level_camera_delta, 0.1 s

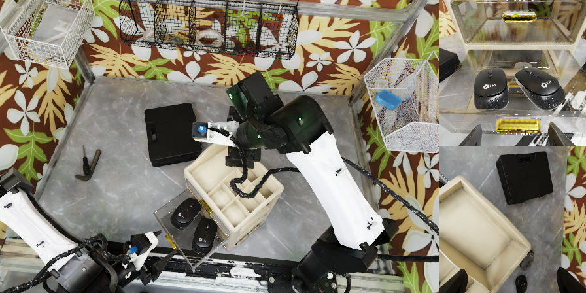R 41 537 341, -33 85 41, 6 -41 91, 83. L -125 741 148, 72 31 62, 65 0 -76, 65. Camera 887, 2 86 52, 100 -3 0

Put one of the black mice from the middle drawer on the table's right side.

R500500500500500500501 L492504492497501505501
